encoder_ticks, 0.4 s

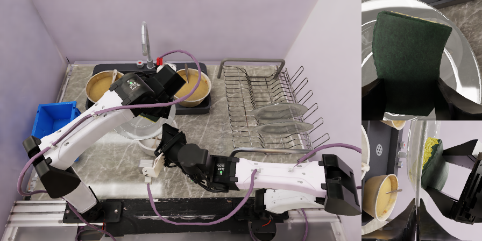R joints 76 74 48 11 30 -82, 201 42 274, 69 69 -20, 15 14 98, 4. L joints -51 96 106 -74 -34 -28, 282 79 283, 68 5 -73, -17 -96 -22, 53. Camera -121 9 860, 51 -3 -86, -2 -100 2
2916,2894,2589,2175,2392,1118,4,1463,3142,3257,1208,1664,1728,53

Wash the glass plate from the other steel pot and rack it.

2915,2892,2586,2177,2390,1117,0,1491,3111,3203,1221,1666,1735,30
